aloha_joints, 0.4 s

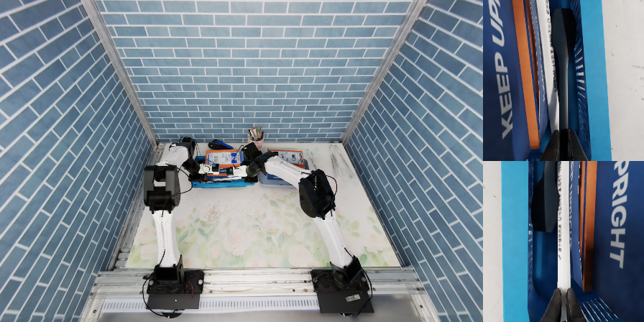R joints 36 137 115 -41 -8 -62, 453 47 60, 29 37 -88, 94 8 34, 6. L joints 0 128 103 -61 23 92, 440 237 58, 4 -38 -92, -100 4 -6, 6. Camera -131 69 876, 64 -1 -76, -1 -100 1
[0.000, 2.231, 1.790, -1.070, 0.395, 1.606, 0.07, 0.631, 2.384, 2.008, -0.710, -0.141, -1.074, 0.07]

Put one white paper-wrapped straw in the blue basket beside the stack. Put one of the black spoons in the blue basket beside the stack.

[0.005, 2.243, 1.770, -1.031, 0.374, 1.595, 0.00, 0.630, 2.384, 1.998, -0.716, -0.147, -1.072, 0.22]
